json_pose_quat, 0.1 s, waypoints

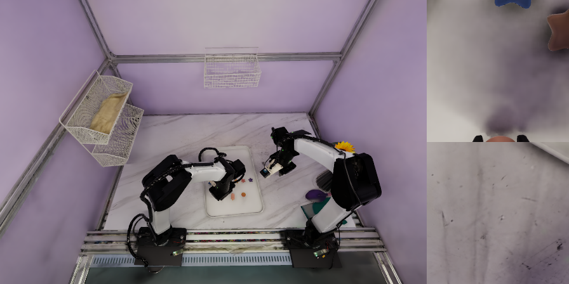R 278 -209 80, 0 -1 -100, 84 54 0, 40. L 177 56 24, -2 1 -100, 67 -75 -2, 20. Camera -154 78 861, 61 2 -79, 2 -100 -1
{"right": {"position": [0.278, -0.209, 0.080], "rotation": [0.000, 0.481, 0.877, -0.003], "gripper": 0.040}, "left": {"position": [0.177, 0.056, 0.024], "rotation": [0.009, -0.934, -0.357, 0.006], "gripper": 0.020}}

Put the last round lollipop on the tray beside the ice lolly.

{"right": {"position": [0.279, -0.209, 0.080], "rotation": [-0.001, 0.481, 0.877, -0.003]}, "left": {"position": [0.177, 0.053, 0.020], "rotation": [0.007, -0.932, -0.362, 0.001], "gripper": 0.017}}
